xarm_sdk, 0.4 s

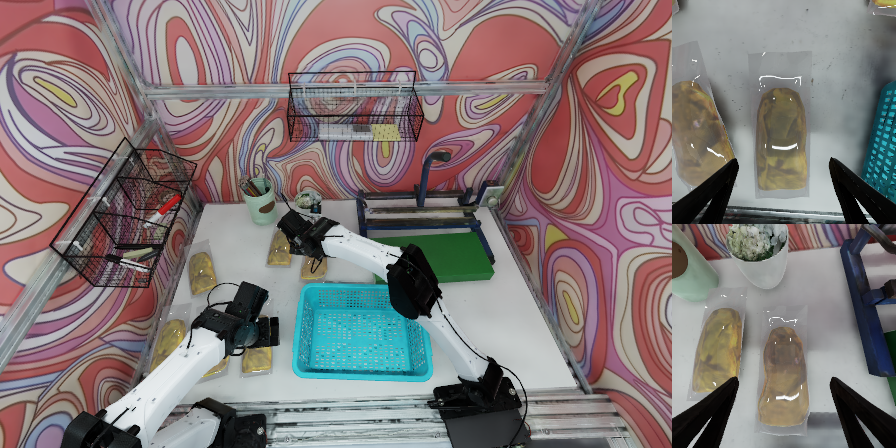R 460 44 99, 62 -7 -78, -18 -98 -5, 92. L 204 224 81, 34 -1 -94, -3 -100 0, 92. Camera -142 52 880, 65 -8 -75, -13 -99 -1
right.set_servo_cartesian([460.3, 44.2, 99.5, -176.1, -38.2, -12.8])
right.set_gripper_position(850)
left.set_servo_cartesian([203.9, 224.2, 81.5, 180.0, -19.8, -1.5])
left.set_gripper_position(850)

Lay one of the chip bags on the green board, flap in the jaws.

right.set_servo_cartesian([456.4, 46.0, 80.8, -180.3, -37.8, -11.6])
left.set_servo_cartesian([203.8, 224.4, 81.6, 179.9, -19.7, -1.4])
